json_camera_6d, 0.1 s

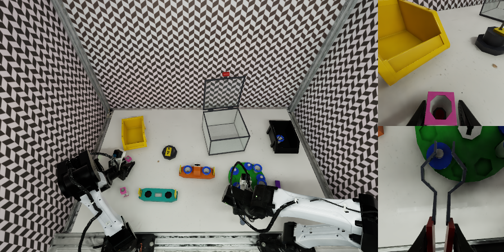R 215 318 775, 5 35 94, 100 4 -6, 27. L -300 182 975, 52 -36 78, 84 39 -38, 40. Camera 886, -1 -63 -77
{"right": {"position": [0.215, 0.318, 0.775], "rotation": [0.057, -0.936, 0.348, 0.997, 0.037, -0.063], "gripper": 0.027}, "left": {"position": [-0.300, 0.182, 0.975], "rotation": [0.167, -0.849, -0.501, 0.837, 0.391, -0.383], "gripper": 0.040}}

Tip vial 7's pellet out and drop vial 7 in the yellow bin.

{"right": {"position": [0.215, 0.318, 0.775], "rotation": [0.056, -0.936, 0.348, 0.997, 0.036, -0.063], "gripper": 0.027}, "left": {"position": [-0.302, 0.175, 0.971], "rotation": [0.164, -0.798, -0.580, 0.827, 0.432, -0.359], "gripper": 0.040}}
